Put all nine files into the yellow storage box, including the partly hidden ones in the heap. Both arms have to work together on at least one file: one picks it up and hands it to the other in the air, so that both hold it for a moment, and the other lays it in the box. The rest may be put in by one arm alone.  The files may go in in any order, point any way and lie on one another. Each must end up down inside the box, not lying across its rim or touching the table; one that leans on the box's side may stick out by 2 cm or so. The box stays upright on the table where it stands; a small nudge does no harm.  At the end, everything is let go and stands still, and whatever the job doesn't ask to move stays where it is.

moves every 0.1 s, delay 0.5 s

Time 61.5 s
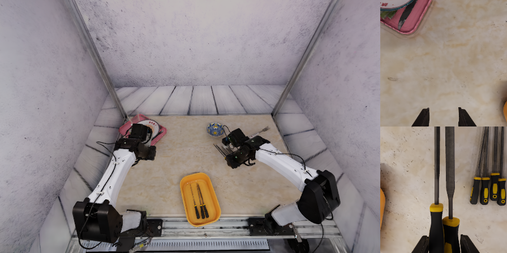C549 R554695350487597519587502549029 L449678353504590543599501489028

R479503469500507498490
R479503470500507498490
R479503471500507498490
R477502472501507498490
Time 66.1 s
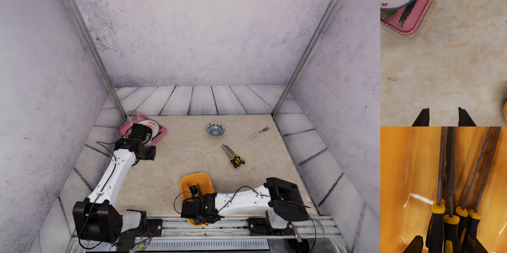C549 R514719298490598520591501542042 L449678353504590543599501489028

R500431501
R517433514
R535444526
R548466533500499495500
R546480532499498495500
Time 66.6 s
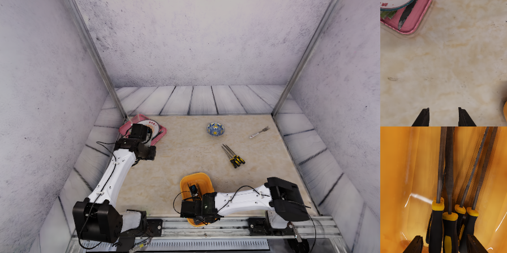C549 R514715298491598519591500542042 L449678353504590543599501489028

R540490527498496496500
R528497516498495496500
R525498516497495498500
R526498518497495500500
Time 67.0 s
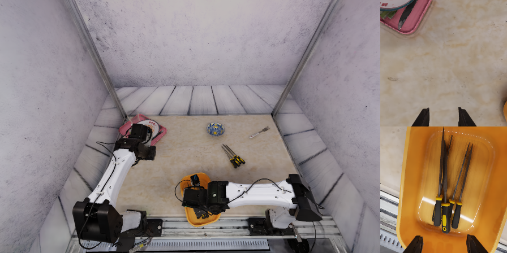C549 R516696304486597521591504541042 L449678353504590543599501489028

R531499523497495501500
R522497518498496502500
R518497517498495503500
R519498519498494503500
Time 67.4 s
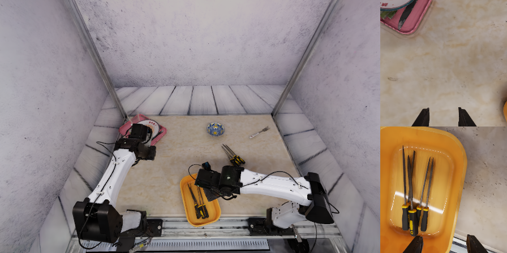C549 R528692315491597522591500540042 L449678353504590543599501489028

R525499525498495503500
R518497518499496503500
R515497518499494504500
R517498520499494504500
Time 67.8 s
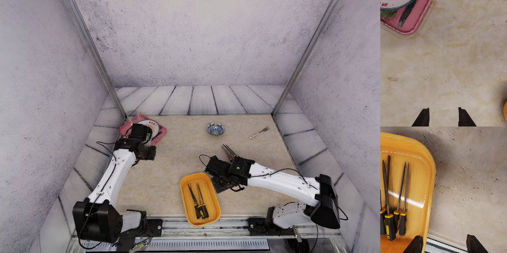C549 R538692323493598521591498541042 L449678353504590543599501489028

R523498526499495504500
R516497520500495504500
R514497519500493504500
R516498522500493505500
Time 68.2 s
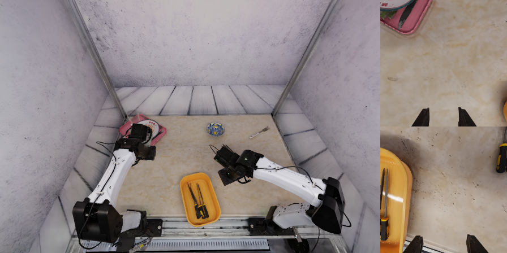C549 R547692331493598520591498541042 L449678353504590543599501489028

R521499528500494505500
R514499523500495504500
R510502523500494504500
R511504527500494505500
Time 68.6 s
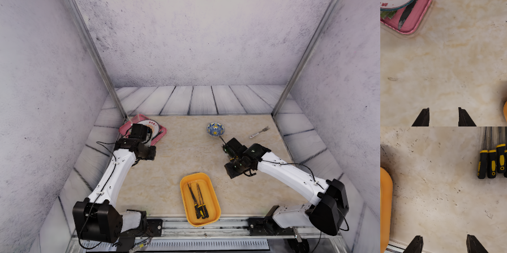C549 R555692338494598519591497541042 L449678353504590543599501489028

R516504535501495506500
R510501530502495505500
R506505529503494505500
R505511530503494506500
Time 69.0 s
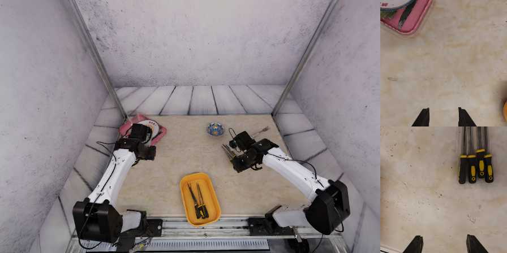C549 R564693345494598518591498542042 L449678353504590543599501489028

R508516534503495506500
R505512528503496505500
R498513523503496505500
R493513519503496506500
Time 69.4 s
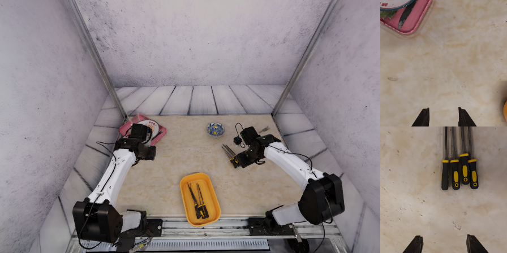C549 R572696353494599516590498543042 L449678353504590543599501489028

R493516517503497506500
R495517514502498505500
R495514511501498505500
R494511510501499505500
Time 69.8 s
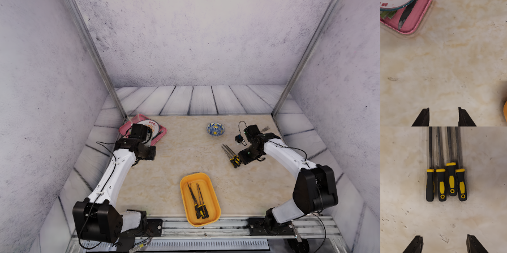C549 R576702360494599516589498545042 L449678353504590543599501489028

R493511508501499505500
R492511506501499505500
R492511505500499505500
R492511505500499505500
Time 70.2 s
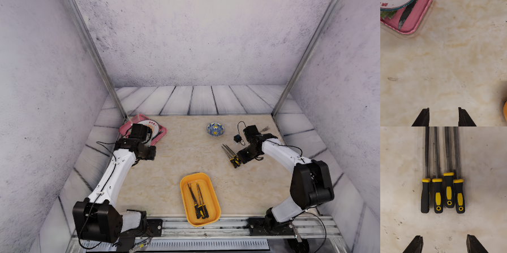C549 R576706364493598517588498547042 L449678353504590543599501489028

R492511505500499505500
R493508503500499505500
R493505502500499505500
R493503502500499505500
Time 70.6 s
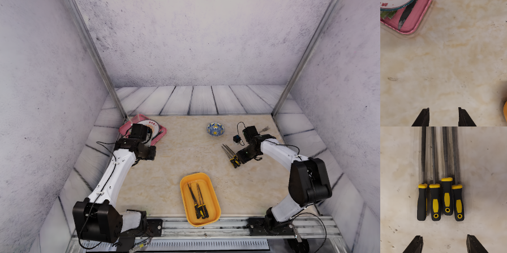C549 R576709366492598518588498548042 L449678353504590543599501489028

R493503502500499504500
R494503501500499504500
R494503501499500504500
R494503500499500504500
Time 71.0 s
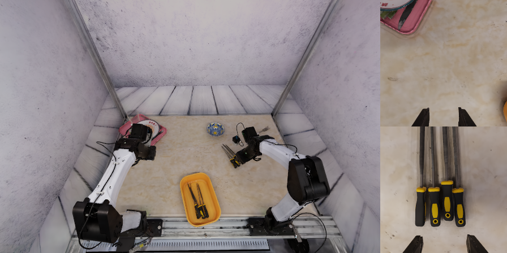C549 R576711366492598518588498548042 L449678353504590543599501489028

R496502500499500503500
R498500501
hold
hold
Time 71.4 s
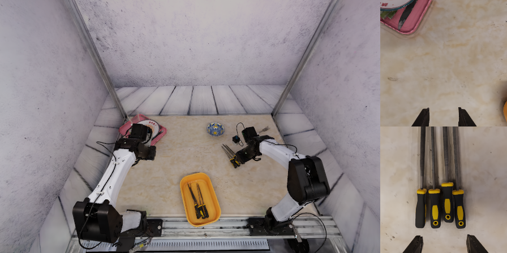C549 R575711367491598519588499548042 L449678353504590543599501489028

hold
hold
hold
R500504501500500500540
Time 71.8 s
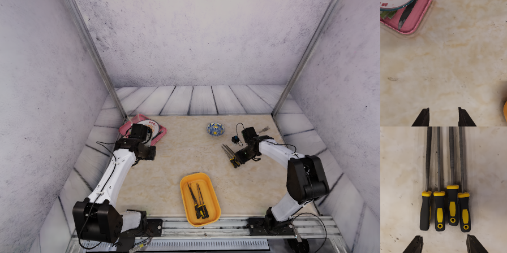C549 R574712367488598518587502549042 L449678353504590543599501489028

R499508502500499500540
R498515504500499500525
R498520504
R498516503
R497513503
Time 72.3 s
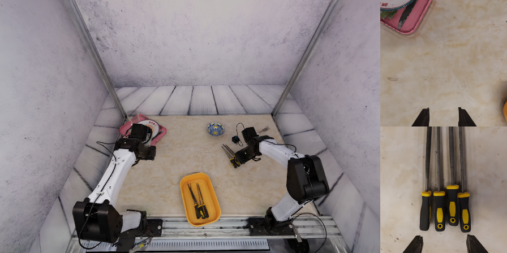C549 R574712367488598517587502549051 L449678353504590543599501489028

R497510505502498500500
R497511504
R497510502
R497509501
